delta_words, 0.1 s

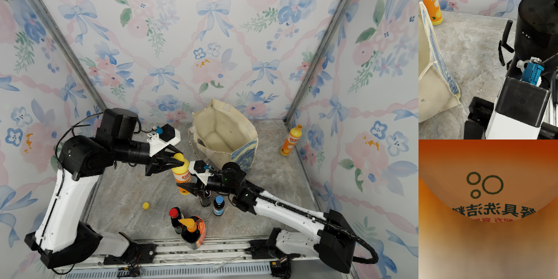R -99 593 282, -98 4 18, 18 0 98, 47. L -94 464 282, 83 53 16, 19 -1 -98, 31. Camera 918, -1 80 61, 100 1 0

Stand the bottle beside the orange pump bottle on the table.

R right 5 up 2 away 10 cw 16 close 44 L right 2 up 4 away 11 ccw 13 tipright 1 close 31
